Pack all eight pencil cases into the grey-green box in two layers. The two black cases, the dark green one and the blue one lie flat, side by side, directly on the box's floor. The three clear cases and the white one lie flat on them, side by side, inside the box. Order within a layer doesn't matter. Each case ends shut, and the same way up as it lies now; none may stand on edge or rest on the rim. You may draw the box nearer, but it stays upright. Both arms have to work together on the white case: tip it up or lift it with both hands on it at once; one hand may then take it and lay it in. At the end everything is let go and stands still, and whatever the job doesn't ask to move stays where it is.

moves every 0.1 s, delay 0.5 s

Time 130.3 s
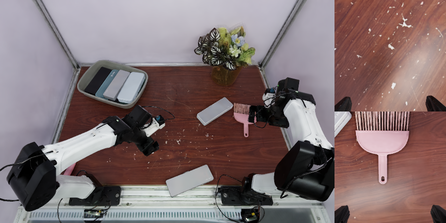C558 R601679348505597525598500482095 L482688329538591516558490419087

L522506476505502499500
L522508476505501499500
L521510477505501500500
L522511476505501500500
L522510479505501500500
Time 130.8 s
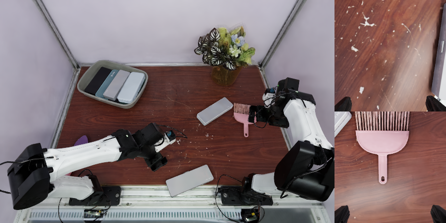C558 R601679348505597525598500482095 L492690314540591514549492413087

L521507482505501499500
L519503490504500498500
L519499494504499496500
L519498496504499496500
L517500496505499497500
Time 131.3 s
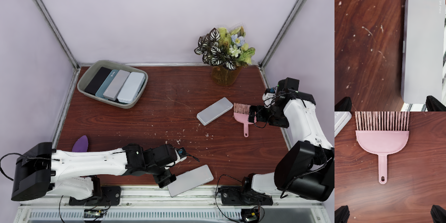C558 R601679348505597525598500482095 L501692299541590512540493409087

L515501497504499498500
L513500500504499498500
L512500501504499498500
L512500500504499497500
L512501499504499498500
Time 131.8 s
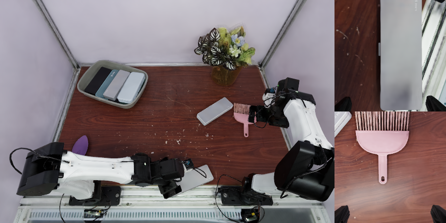C558 R601679348505597525598500482095 L506693292542590511536494407087

L511501501504499498500
L510500504504498498500
L508499506504498498500
L507499506503498498500
L507500506503498498500
